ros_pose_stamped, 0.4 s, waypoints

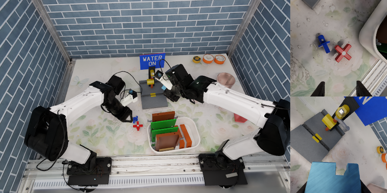R 311 -90 199, 66 17 -73, 66 -61 45, 63. L 200 127 105, -7 -40 -91, -67 -66 34, 47. Camera -179 35 836, 57 0 -82, -3 -100 -2
right_pose: {position: {x: 0.3107, y: -0.0901, z: 0.1993}, orientation: {x: 0.823, y: 0.436, z: 0.354, w: 0.087}}
right_gripper: {position: 0.0626}
left_pose: {position: {x: 0.2004, y: 0.1271, z: 0.1052}, orientation: {x: 0.910, y: -0.360, z: 0.042, w: 0.202}}
left_gripper: {position: 0.0473}

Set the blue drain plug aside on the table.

right_pose: {position: {x: 0.2298, y: -0.1518, z: 0.2394}, orientation: {x: 0.583, y: 0.741, z: 0.286, w: 0.172}}
right_gripper: {position: 0.0216}
left_pose: {position: {x: 0.2428, y: 0.1007, z: 0.0589}, orientation: {x: 0.975, y: -0.219, z: -0.030, w: 0.004}}
left_gripper: {position: 0.0393}
